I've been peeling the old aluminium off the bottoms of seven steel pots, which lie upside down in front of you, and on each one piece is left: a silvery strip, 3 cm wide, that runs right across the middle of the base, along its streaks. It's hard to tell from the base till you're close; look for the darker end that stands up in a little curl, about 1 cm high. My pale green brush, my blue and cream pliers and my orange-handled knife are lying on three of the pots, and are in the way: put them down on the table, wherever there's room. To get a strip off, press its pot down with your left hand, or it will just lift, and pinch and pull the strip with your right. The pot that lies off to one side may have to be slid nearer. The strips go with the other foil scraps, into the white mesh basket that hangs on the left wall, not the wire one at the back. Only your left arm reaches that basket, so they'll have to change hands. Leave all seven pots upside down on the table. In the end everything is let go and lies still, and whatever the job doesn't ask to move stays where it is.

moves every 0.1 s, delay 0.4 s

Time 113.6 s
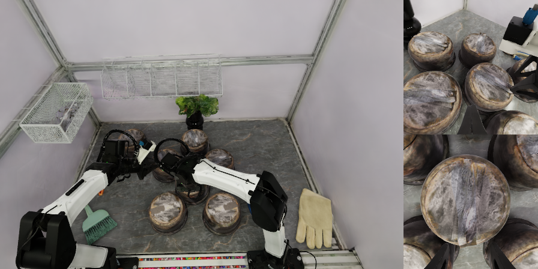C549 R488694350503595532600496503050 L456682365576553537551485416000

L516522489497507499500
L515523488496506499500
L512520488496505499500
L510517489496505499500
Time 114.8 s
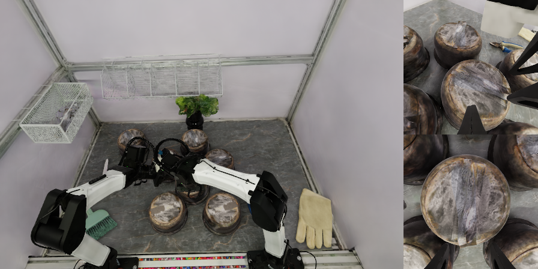C549 R488694350503595532600496503050 L471695361582553522536481409000

L501510491496502499500
L501510490496502500500
L501509492496502500500
L501506494497501500500
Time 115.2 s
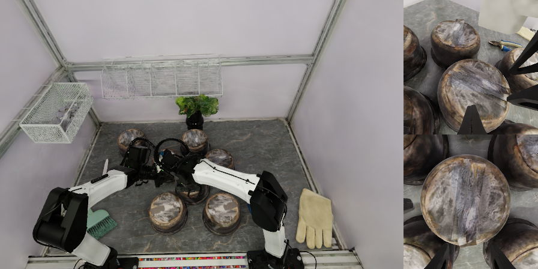C549 R488694350503595532600496503050 L472696361582553521536481408000

L500504496
L499503497
hold
hold
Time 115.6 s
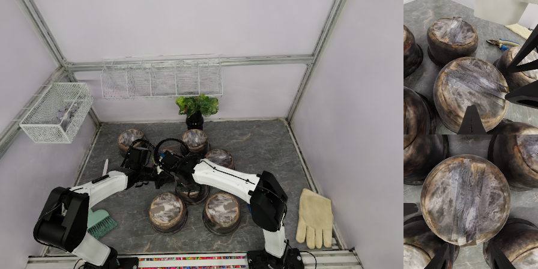C549 R488694350503595532600496503050 L472697359583553518534479408000

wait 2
R497509501 L504503500500499500504
R494518503500498500500 L508506501499498501500
R495521502 L507509502
R496521501 L504509506
R497515501 L499510508502496501500
R496511502 L499509508502497501500
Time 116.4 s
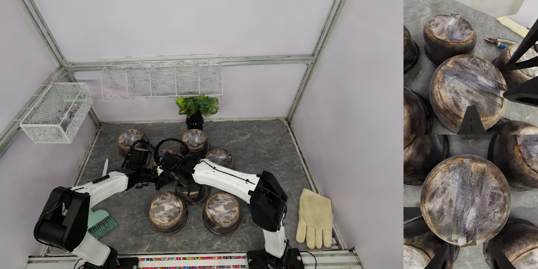C549 R488695351503595532600496503050 L473699357583554516533477408000

R497511501500499501500 L497512506501496502500
R498512500 L496515505500496503500
R500513498498499499500 L493523501496495506500
R501515497497499498500 L489532496491494509500
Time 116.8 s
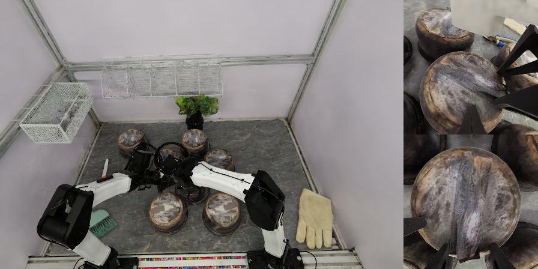C549 R488701351504595532600495503050 L474702357583554515533476409000

R502516497497499498500 L486540493488493512500
R502518496496499497500 L484546488485493514500
R502518496496499497500 L484546488485493514500
R502518496496499497500 L484545488485493514500
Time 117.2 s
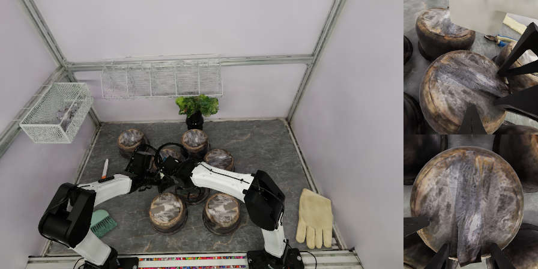C549 R488701351504595532600495503050 L474703357583553516533477408000

R502518496496499497494 L484545489485493514500
R502518496496499497494 L484545489486493514500
R503518496496499497487 L484545489486493514500
R505518496496499496487 L484545489486493514500
R507517496497499495487 L484545489485493514500
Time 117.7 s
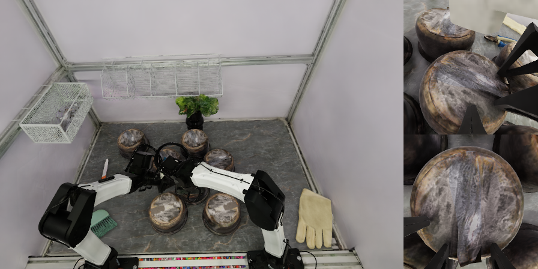C549 R487701351503595532600496503048 L474703357583553516533477408000

R507517496496499495487 L484545489485493514500
R505518496496499496487 L484545489485493514500
R503518496496499497487 L484545489485493514500
R503518496496499497487 L484545489485493514500
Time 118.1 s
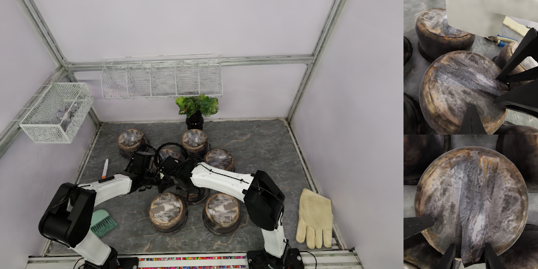C549 R487701351503595532600496503032 L474703357584553516532477408000

R503518496496499497494 L484545489486493514500
R503518496496499497494 L484545489486493514500
R500508499498499499494 L484545489486493514500
R496499502501499501504 L484545489485493514500
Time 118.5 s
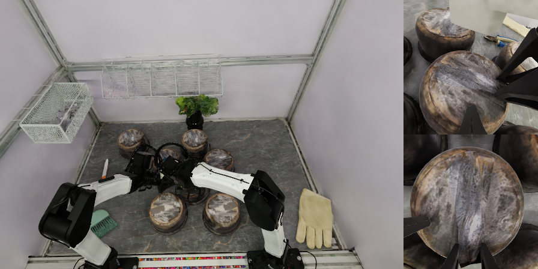C549 R488701351504594533600495503027 L474703357584552516532477408000

R495495504502499503500 L484545489485493514500
R494490506503499504500 L484545489485493514500
R493485507504499504500 L484545489486493514500
R493480508505499504500 L484545489486493514500
R493480508505499505500 L484545489485493514500
R493477507504499504500 L484545489485493514500
R494474506504499504500 L484545489485493514500
R494472506503499504500 L484545489485493514500
R496470504502499503500 L484545489485493515500
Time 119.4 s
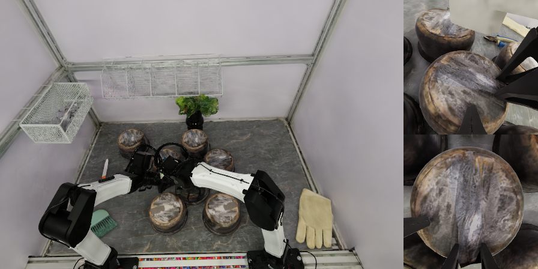C549 R488701351504594533600495503027 L474703357584552516532477408000

R497468502502499503500 L484545489486493515500
R498467500501499502500 L484545489486492515500
R498468500502499503500 L484545489485492515500
R497470501503498504500 L483546490485492515500
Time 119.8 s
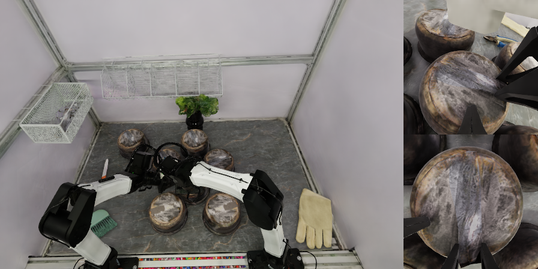C549 R488701351505595531600493503027 L474703357584552516532476408000

R497472501504498505500 L483546490485492516500
R496472502504498505500 L482546490486492516500
R496472502504498505500 L482546490486492516500
R496472502504498505500 L482546490486492516500
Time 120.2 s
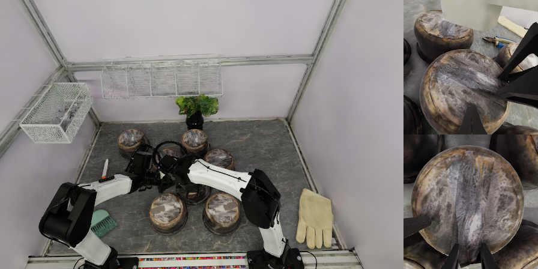C549 R488699351508596529600491502027 L475703357584551515531476408000

R495474502504498505500 L482547490485491516500
R496478502504499505500 L481547491486491517500
R496488502503499504500 L480546492486491516500
R502509500 L481546492486491516500
